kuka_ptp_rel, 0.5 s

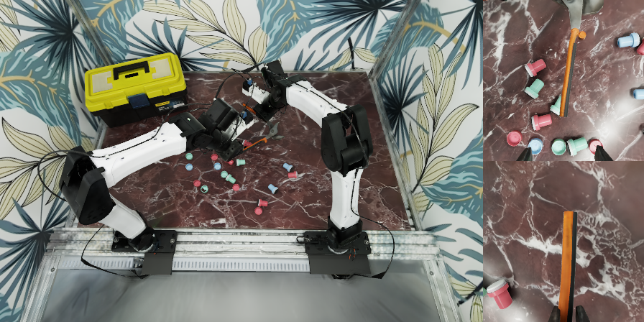R joints 24 117 96 -43 -11 -24, 439 -68 101, 29 35 -89, 78 -63 1, 11. L joints -47 88 71 -42 0 2, 263 17 160, 32 -38 -87, -76 -65 0, 44. Camera -159 -24 879, 46 2 -89, 1 -100 -2

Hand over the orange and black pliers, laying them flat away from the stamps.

R: PTP_REL {A1 1.26, A2 0.93, A3 1.63, A4 -1.16, A5 -0.54, A6 -1.57}
R: GRIP(0.0)
L: PTP_REL {A1 -0.54, A2 1.69, A3 0.12, A4 1.57, A5 -0.22, A6 0.24}
L: GRIP(44.1)
